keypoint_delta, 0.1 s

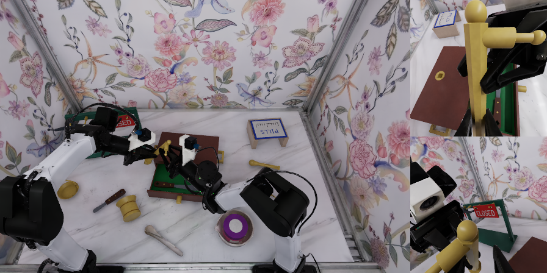R -132 645 484, -74 -18 65, 57 34 75, 31. L -176 671 486, 81 57 14, 7 15 -99, 15. Camera 865, 0 77 64, 100 0 0

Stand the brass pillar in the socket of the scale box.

R495495499504499502497496495 L501501499497500515499504485
